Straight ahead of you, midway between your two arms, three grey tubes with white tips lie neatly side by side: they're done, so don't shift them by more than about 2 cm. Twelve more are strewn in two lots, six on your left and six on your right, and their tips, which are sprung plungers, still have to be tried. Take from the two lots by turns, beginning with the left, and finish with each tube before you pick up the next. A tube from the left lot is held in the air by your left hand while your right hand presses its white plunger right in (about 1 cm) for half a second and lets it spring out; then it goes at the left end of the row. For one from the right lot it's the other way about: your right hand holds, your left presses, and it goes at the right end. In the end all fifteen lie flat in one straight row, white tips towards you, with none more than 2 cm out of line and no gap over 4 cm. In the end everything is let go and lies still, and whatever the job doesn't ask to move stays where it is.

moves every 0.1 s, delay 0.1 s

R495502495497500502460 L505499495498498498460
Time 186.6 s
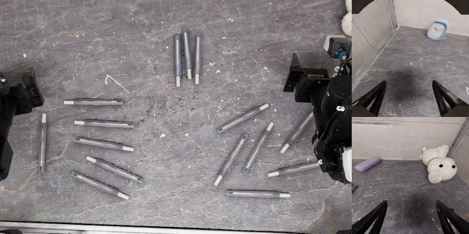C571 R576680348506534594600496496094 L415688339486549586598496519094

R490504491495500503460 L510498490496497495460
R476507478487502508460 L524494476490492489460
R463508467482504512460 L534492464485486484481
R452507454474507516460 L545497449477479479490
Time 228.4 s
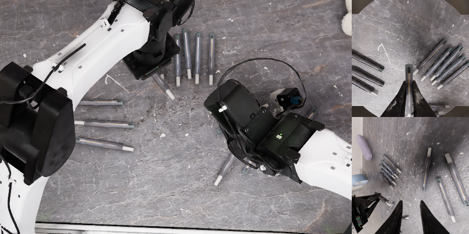C571 R532683315488586550545549426035 L489689347495599510585499552013

R605528427453524484500 L492513558506551506490
R584530429459518484500 L490521545505541506490
R567531433465513486500 L488526537505531506490
R546530440472505487500 L485523526505519506490
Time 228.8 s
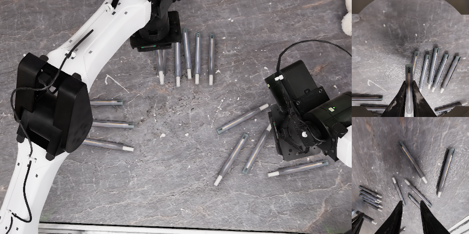C571 R555687309499596527525526407035 L493693360502599514599497512013

R533527448477502489500 L485516522506510505490
R526520455481500490500 L485507522508504504490
R524516457482500490500 L484504521508500503490
R524512459484500490500 L483502520507498503490
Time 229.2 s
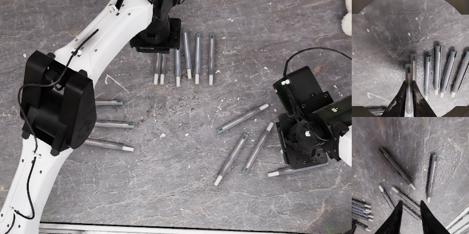C571 R560692303502599516521516404035 L493699361502599511600498494013

R524512460484500490500 L483500520507498503490
R524512460484500490500 L483498520508497503490
R524512460484500490500 L483498520508497504490
R523509463485500490500 L484498518507497504490
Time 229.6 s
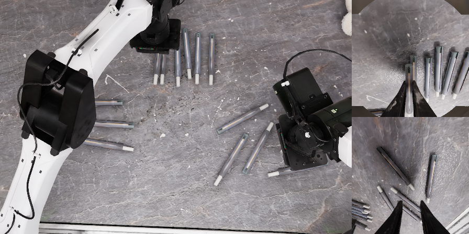C571 R560693302502599515522514403035 L492700362503599512600498493013

R519504469487500492500 L489495514506498503490
R516501475490500493500 L495496508504499502490
R513500480492500494500 L499496503
R511499484494500495500 L501497500
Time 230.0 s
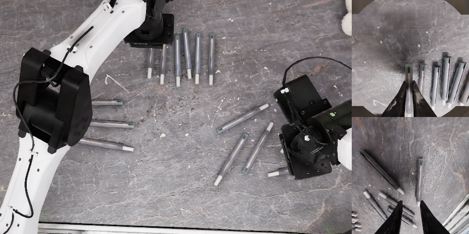C571 R563695297506600507522506403035 L489700366500599517600501496013

R508499489496500496500 L501497499
R505499493497500498500 L502497498
R503500496 L502497498
L502498498
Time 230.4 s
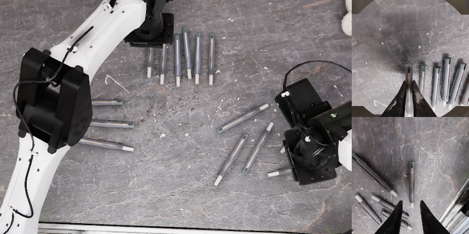C571 R565695293509600503522501403035 L488700366499598518600502496013

L501498499
L501498499
L501498499
L501498499
L500498499
R503507503 L500502499
R507514504 L500506499
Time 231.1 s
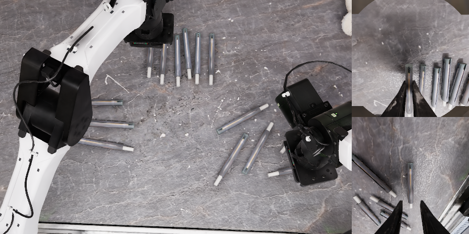C571 R565695293509600502522500402035 L488700366499598518600502496013

R515520507501498500500 L501509499
R519522511501497500500 L502510501
R514520512502496500500 L503508503
R507518512502496501500 L503507504
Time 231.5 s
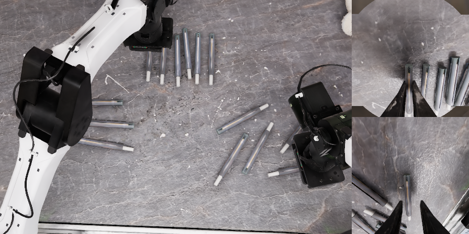C571 R570700292510600501521499402035 L488703365498599516600503496013

R500515510503496501500 L503505504
R498513509502497501500 L502504504
R498509507 L502503503
R498505506 L502503502
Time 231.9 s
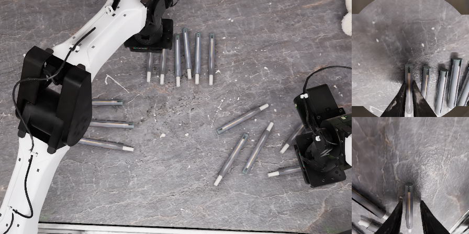C571 R573705294510600502524499403035 L488705366499599517600502496013

R498503505 L502503502
R498503503 L502503502
R498503503 L501503502500500499514
R498503502 L501503501500500499513
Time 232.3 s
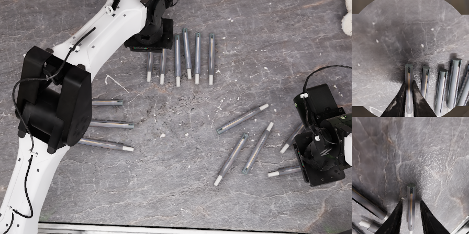C571 R573705295509600503524500403035 L488705366499598517600502496013

R499502502 L501503501500500499511
R499501501 L502503500
L501503499
L500503499
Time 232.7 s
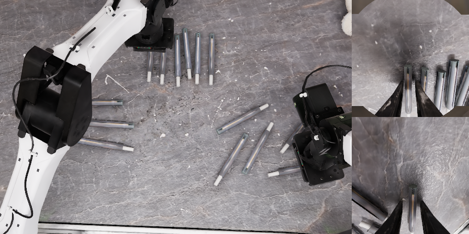C571 R573706295509600503524501403035 L489705366500598518600501496024

R499500500500500500465 L499493499
R499500500500500500465 L499483499
R500500499500500500485 L500458499
R500500499500500500488 L500436500501500500500
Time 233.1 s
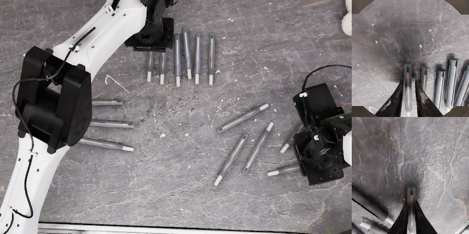C571 R573706296509600503524501403013 L489703366500598518600501496024

R500492499500500500488 L499439498502500500500
R500485499500500500488 L495460491500500501500
R497466502 L494490476495497503500
R493448508501498500490 L498495471495493502500
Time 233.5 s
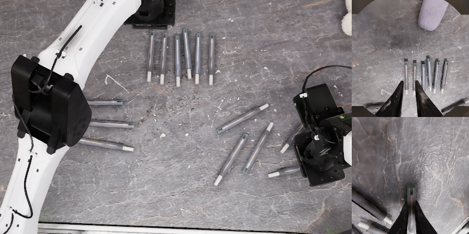C571 R573705295509600502524499403013 L490685369503597523600498496024

R480449521501495501490 L508491459503485498500
R470460524499491500490 L519484453512478493500
R458480531497488499490 L527485443520471488476
R449491539497486498490 L534485448528466484476
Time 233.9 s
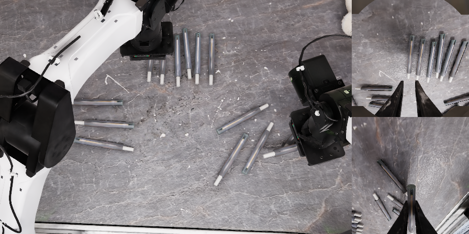C571 R568691303508599506529504404013 L488689353498599515600502504024

R442495548498485499490 L535497450530461480491
R439495553500484500490 L535507451530459477500
R441495552501483500490 L532508460527461476500
R444495548500483500490 L530502467525463476500
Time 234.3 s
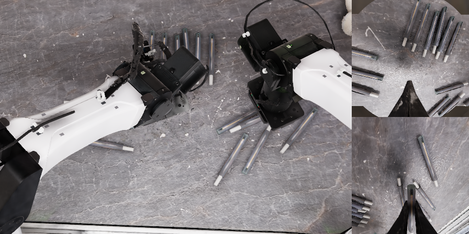C571 R550691319508600504543500410013 L496690326502594534595487529000

R457495536500486499490 L531491493521470479500
R468495526499488499490 L531485509517476483500
R484495510498492499490 L526485521512483488500
R492496503498495498490 L521491524508488494500
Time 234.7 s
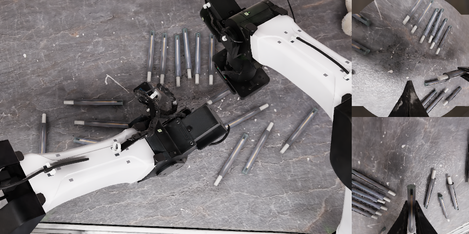C571 R534691335506600507556502417013 L506692315509585551579463548000

R497497498499497499490 L512498517505492498500
R497497498 L504502510503495501500
R496497499 L500502506503496501500
R496497499 L500501505502497502500
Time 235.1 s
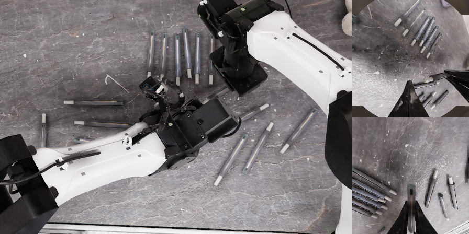C571 R534691336507600506558501418013 L510690319509583555574457552000

R496497499 L500501505502497502500
R497497499 L500501504502498502500
R498497501 L499502503
R499498501 L499501501
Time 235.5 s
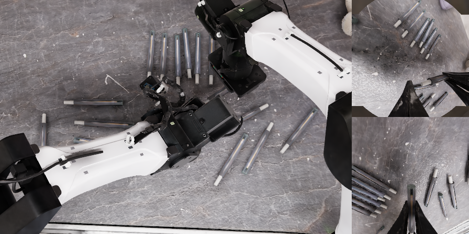C571 R533690335507600506559500419013 L510690320508582556573457553000

hold
hold
hold
hold
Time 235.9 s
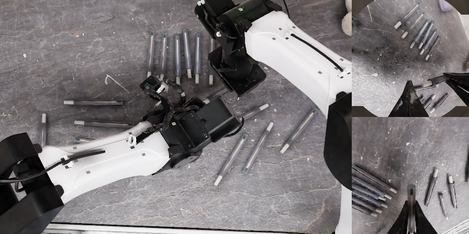C571 R533690335507600506559501419013 L510690320507582557573457553000

hold
L503501503
L507501506
L516501513
L522501519
L521501518
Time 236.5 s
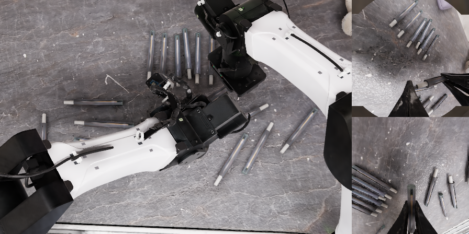C571 R533690335507600506559501419013 L514691323507582557573457553000

L515501514
R497500498 L508498508
R496500498498500502490 L506496506
R496501497498500502490 L505496506502500497500
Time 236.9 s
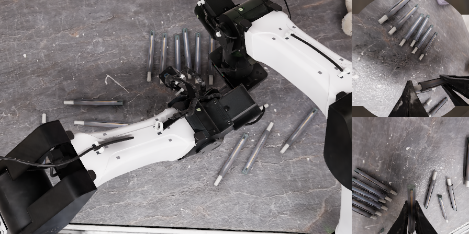C571 R534690336510599508559501419013 L518692325504583556575460553000

R496500497498500502490 L506495506502500496500
R496501497498500502490 L507495506502500496500
R496501498 L507495506502500496500
R497501498 L507496506502500496500
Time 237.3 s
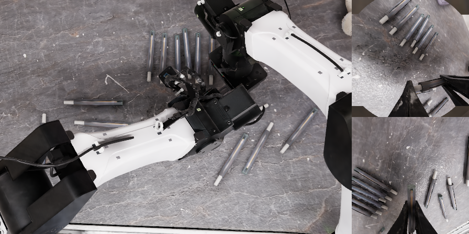C571 R534690336509599508559501419013 L517692325504583556575461553000

R498501498 L507496505502500496500
R498501498 L506496505502500497500
R498501499 L506496505502500497500
R498501498 L506496505502500497500
R497501498 L506496504501501497500
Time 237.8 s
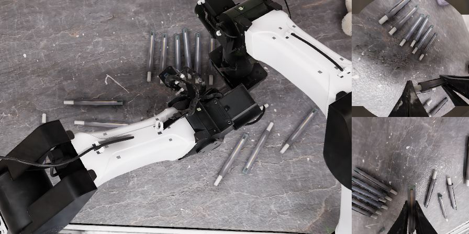C571 R534690336509599507559500419013 L518692325504583556575460553000

R497501498 L505496504501501497500
R497501498 L505496504501501497500
R497501498 L505496503501501497500
R497501497 L505496503
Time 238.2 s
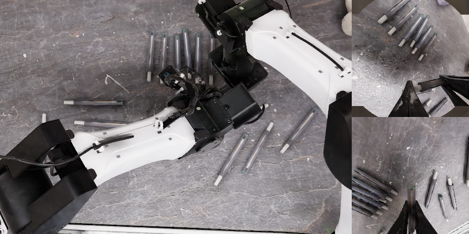C571 R534690336509599508559501419013 L518692326505583556574460554000

R497501497 L505496502
R497501497 L505496502
R497500497 L505496502
R497500497 L505496502
R497500497 L505496502
R497500497 L505496502
R497500497 L505496502
R497500497 L498496497
R497500497 L492496492
R497500497 L476496482500498498500
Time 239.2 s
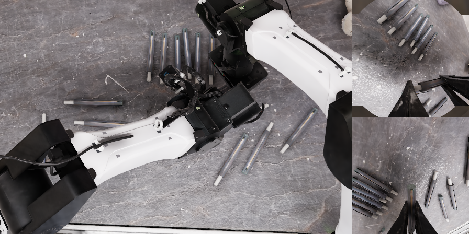C571 R534690336509599508559501419013 L518692326505583555575460553000

R497499497 L461494471498497498500
R498498506500492500490 L446494467489490498500
R504498519502487498490 L436495467482483499500
R508499539503473496490 L420497467473474500500
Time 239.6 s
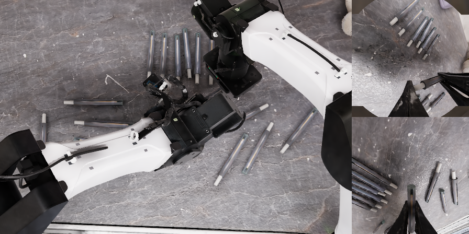C571 R529689335502600504562502422013 L511689322511583555569454556000

R512504552503461494490 L402505456465468504500
R514508564505451493490 L389515443458465509535
R519509570506445493490 L386521432453464512535
R520515563507449492490 L398527428454468514524
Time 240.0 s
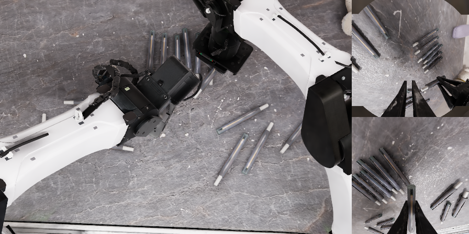C571 R524691348496600504586506450013 L491684324507591542543460581023

R520521554507454491490 L411527427458472515500
R523525536505467490490 L434528431465481514500
R523524527505479491490 L451528437471488513500
R524515520505489492490 L464523443476493512500
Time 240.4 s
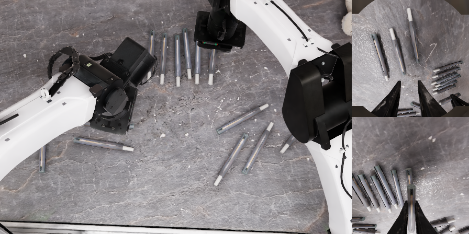C571 R524697360494600504599506491013 L473689320497598520521481596035

R524508521507496493490 L469519448479496512500
R525505520507499493490 L471515452480497512500
R525505520507501493490 L471514453481497512500
R526505519506502493490 L472513454481497512500
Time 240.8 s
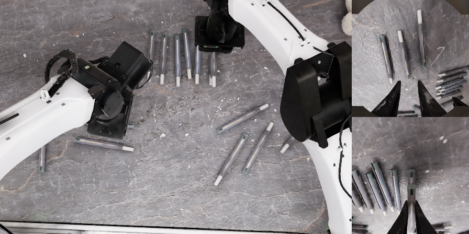C571 R523699360494600503600506500013 L471691318496599517519484597035

R526504519506503493490 L472514454481497512500
R526504519506503493490 L472513454481497512500
R523503516505503493490 L473511457482498511500
R517502512505502494490 L477506463484499510500
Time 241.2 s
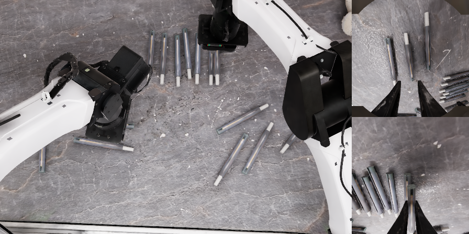C571 R526700362495600505600505499013 L469693315494599513518488598035

R510501507504501495490 L481503470487499509500
R505501503502500496490 L484501475489500507500
R502498502 L487500479491500506500
R500497501 L489500483493500505500
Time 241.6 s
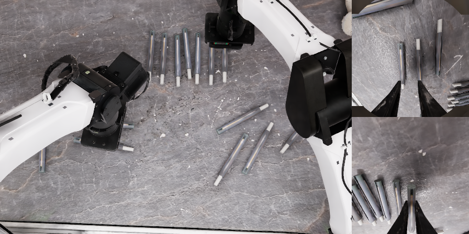C571 R530701364499600507600501497013 L467694311490599507517495598035

R499497501 L492499488495500504500
R498497501 L495499492496500503500
R498497500 L497499496
hold
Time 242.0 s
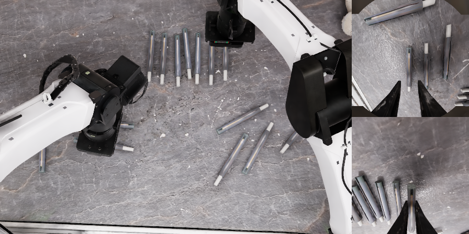C571 R531700365500600509600500497013 L464694307486599501517502599035

R500502498
R500502498 L502499503
R499502498 L502499503
R499502499 L502499503
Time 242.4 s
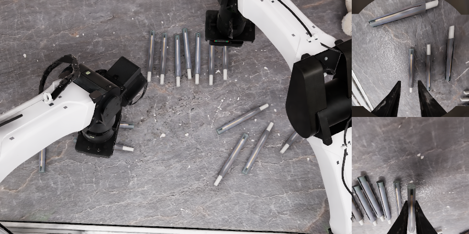C571 R531700365500600509600500497013 L464694306485599499517503598035

R499502499 L501498503
L501499503
L501499503
L501499502
hold
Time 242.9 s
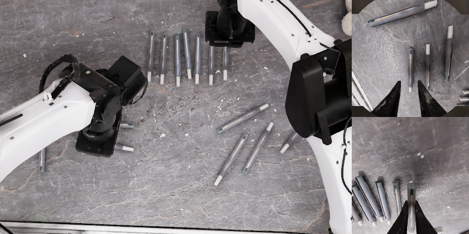C571 R531701365500600508600500497013 L464694307485599500517503599035

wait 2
R499504500 L496507501
R499507500 L493514501
R500512499 L486521502501501500500
R500516498 L479525501
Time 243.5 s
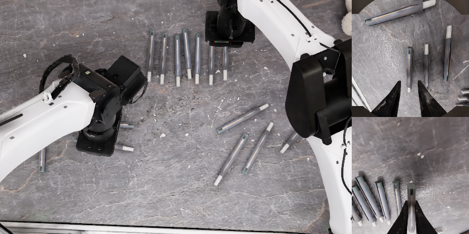C571 R531701365500600509600500497013 L463696307485599501516502599035

R500517498 L482523503
R499514499 L489520504501503499500
R499511500 L496517504501504499500
R500510500 L498515502501503499500
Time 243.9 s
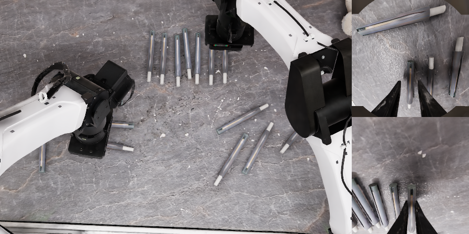C571 R531704365501600508600500497013 L458702308485599500515502599035

R500508499 L499510501
R500507499 L498507500
R500507498 L498505499
R500506498 L497505497
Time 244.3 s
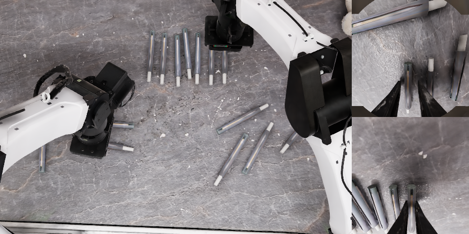C571 R531705365500600509600500497013 L459704308486599502516501599035

R500506498500500500514 L496505497
R500505498500500500513 L496504496
R500502499500500500511 L497503497
R497502499 L499502499
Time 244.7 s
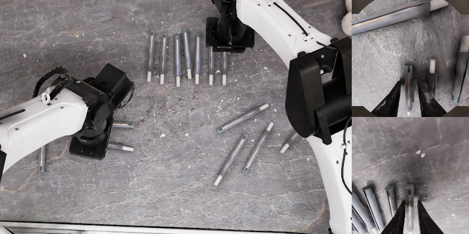C571 R532706365502600508600499497024 L458705308485599502517501599035

R497502499
R497502499
R497492499 L500500500500500500465
R497482499 L500500500499500500465
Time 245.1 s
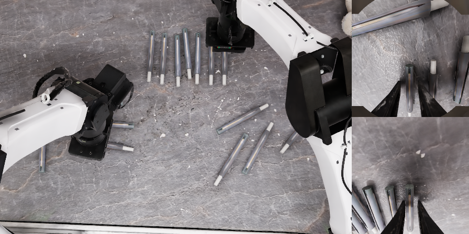C571 R532706365501600508600499497024 L458705308485599502518501598035

R497458500 L500500500500500500485
R497434501 L500500501500500500488
R499433500502500501500 L500493501500500500488
R504447493501500500500 L500485501500500500488
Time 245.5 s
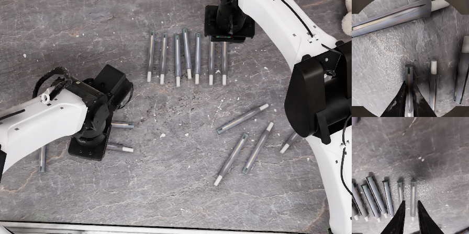C571 R529694368498599512600503497024 L458705308485599501518502598013

R510475478498503498500 L503466504500501500490
R511481474500505498500 L506449508500503499490
R512478463511512503500 L517448521501509499490
R509470460523518509500 L524456527500515499490
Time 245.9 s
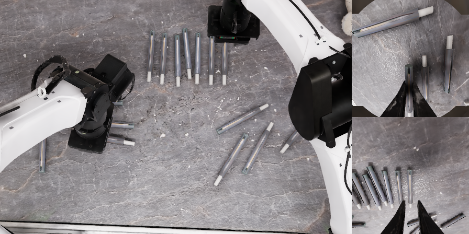C571 R532692360501600506600500495024 L460697311486599502519500598013

R500469453534524515476 L534474537498522501490
R485469461543529520476 L541491543495528503490
R469483463546531524490 L541498541495528503490
R460494462545533527500 L536497536496526503490
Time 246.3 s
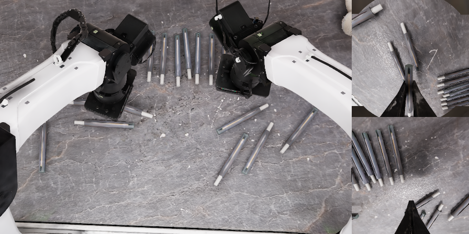C571 R534692333498597524597508479000 L472690327488599507537498593013

R453493469541533529500 L523493520497520502490
R450485477538532531500 L515493509498514502490
R444473501532528529500 L507494498497509502490
R442469516526524525500 L505495495498506502490
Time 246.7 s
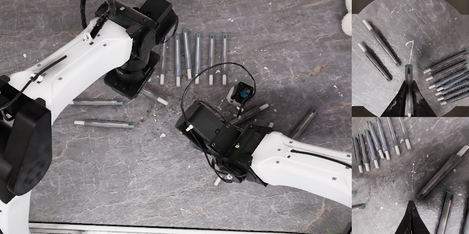C571 R520699313490584554589531468000 L479690336488599508553500585013

R453472527518519517500 L505495496499504501490
R463476529513514511500 L505495496499503501490
R480477522509510507500 L505495496
R491480515507507504500 L505495496
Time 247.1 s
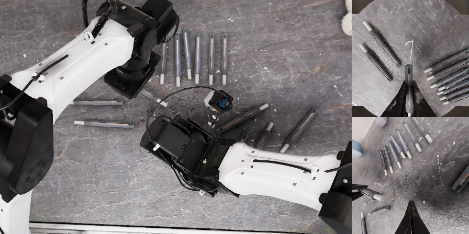C571 R506697317487574566579548462000 L479690336488599507555501584013

R497483511506505503500 L504496497
R499485509506504502500 L502498498
R498485509506504501500
R498485509506504501500
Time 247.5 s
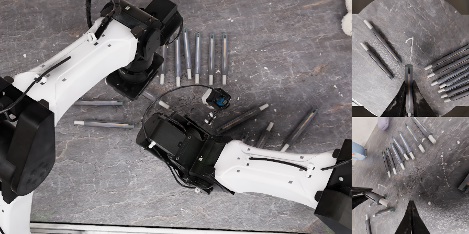C571 R504696318487573567577550461000 L480689335487599506556502583013

R497486508505503501500
R499490505503502501500
R501495502
R501498500
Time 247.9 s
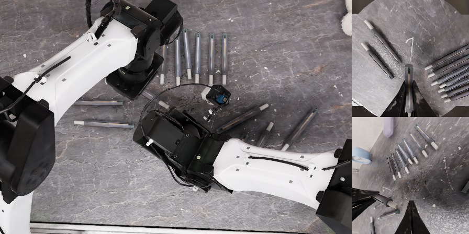C571 R504693320488569571575553461000 L480689335487599506556502583013

hold
hold
hold
hold
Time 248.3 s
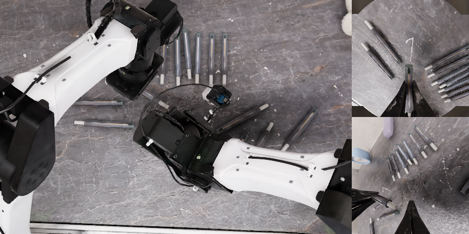C571 R504693320489569571576552460000 L480689335487599506556502583013

R499498500
R499498500
R499498500
R499498500
R499498500
R494498502
R490497505
R480498511
R474503514
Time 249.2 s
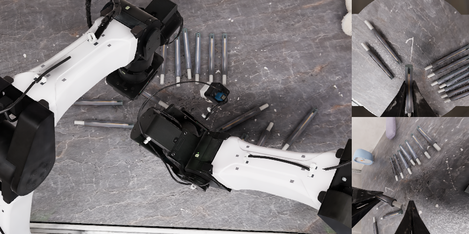C571 R503691321488569572575554461000 L480689335487599506556502583013

R477511513498500497500
R482514511498500497500 L502500500
R489512507 L506501497498500496490
R492512505 L509501496498500495490
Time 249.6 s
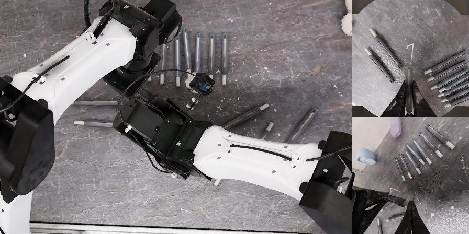C571 R496689325489569572575553461000 L478689336482598509556502583013

R493512504 L510501495498501495490
R493512504 L510501495498501495490
R492511504 L508501496498501496490
R491511504 L507501496498501497490
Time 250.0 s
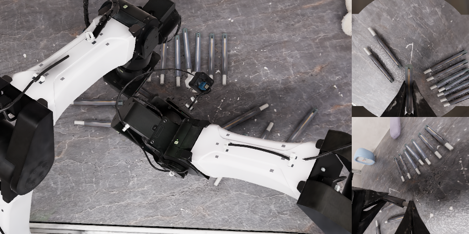C571 R497689325491569572576551460000 L478689336484598509556502583013

R490509503499498503500 L506500496498501497490
R489500503500498504500 L502500497
R490493504501499505500
R491493504502499505500
